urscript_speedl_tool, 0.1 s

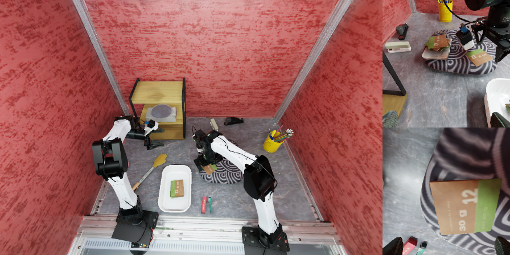R 86 786 391, 0 100 -5, 89 2 46, 86. L -166 678 508, 93 36 9, 9 1 -100, 87. Camera 883, 0 76 65, 100 1 0

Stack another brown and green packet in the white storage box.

speedl(in_tool([0.001, 0.034, 0.017, 0.00, 0.00, -0.12]), a=5) # right
rq_move(1) # right
speedl(in_tool([0.000, 0.000, 0.000, 0.00, 0.00, 0.00]), a=5) # left
rq_move(1) # left
